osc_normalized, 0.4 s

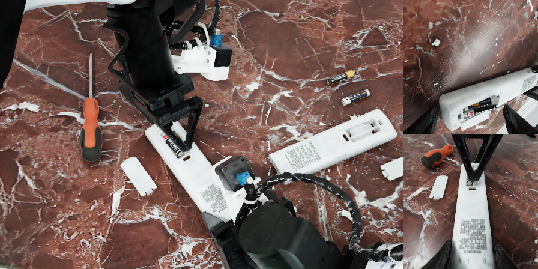R 168 19 19, 58 60 -55, 71 -70 -2, 49. L 267 116 30, -32 -27 -91, -63 -66 42, 79. Camera -107 -4 700, 49 10 -87, 19 -98 0

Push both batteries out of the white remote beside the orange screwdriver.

[0.000, 0.000, 0.000, 0.000, 0.000, 0.000, 0.84, 0.046, 0.040, 0.181, 0.036, -0.003, 0.108, -0.66]
